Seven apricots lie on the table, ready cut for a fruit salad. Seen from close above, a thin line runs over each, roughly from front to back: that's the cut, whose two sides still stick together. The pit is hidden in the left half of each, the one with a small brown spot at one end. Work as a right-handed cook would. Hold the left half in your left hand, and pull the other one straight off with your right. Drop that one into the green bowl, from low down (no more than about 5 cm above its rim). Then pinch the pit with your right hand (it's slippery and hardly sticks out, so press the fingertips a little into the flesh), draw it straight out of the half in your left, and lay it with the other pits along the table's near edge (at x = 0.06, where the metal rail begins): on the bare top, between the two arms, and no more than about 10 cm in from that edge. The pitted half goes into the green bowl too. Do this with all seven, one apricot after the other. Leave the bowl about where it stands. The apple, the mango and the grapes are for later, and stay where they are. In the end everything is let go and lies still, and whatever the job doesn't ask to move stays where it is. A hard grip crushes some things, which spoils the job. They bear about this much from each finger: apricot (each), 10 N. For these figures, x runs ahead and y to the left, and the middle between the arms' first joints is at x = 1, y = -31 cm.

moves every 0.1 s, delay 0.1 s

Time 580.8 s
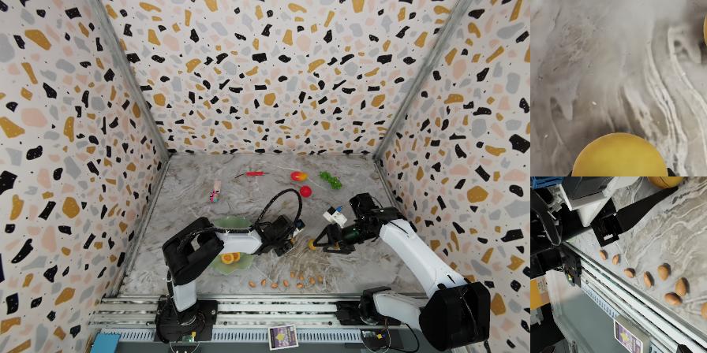C550 R547681328424565493565576503065 L524715349544581538552512415045

L490442461515512472500
L494446455518514466500
R491499500500496501500 L495455452518515465500
R482498500500491503500 L498458451519516464500
R466495502499485505500 L504458464517513467500
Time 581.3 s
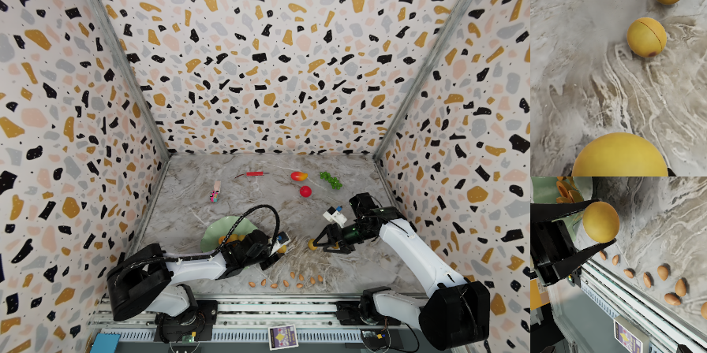C550 R547681328424565492565576503065 L515703333570558541544510411045

R454491504500481507500 L507459474515510470500
R450494502500483509500 L509464486511507478500
R452499499500487509500 L507469492508504484500
R464503496500493507500 L506476495506503489500
R472503497500496506500 L503483495504502492500
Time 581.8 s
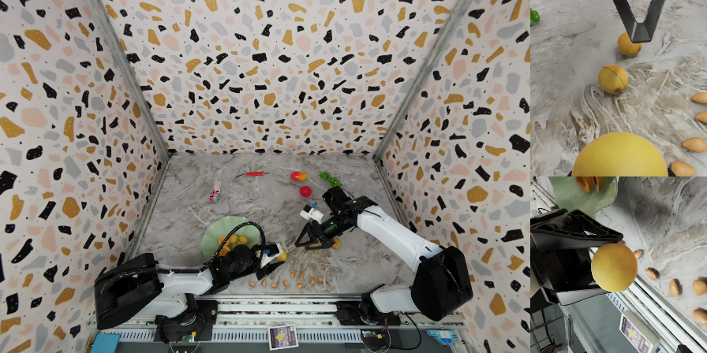C550 R531682328426562474560578516065 L516696326585535540538511408045

R483501499500499505500 L502487494503502494500
R490502499499500504500 L501491493502502496500
R495503497498500503500 L500493495502502497500
R497503496497499503500 L500495497
R497503495497498503500 L500498499
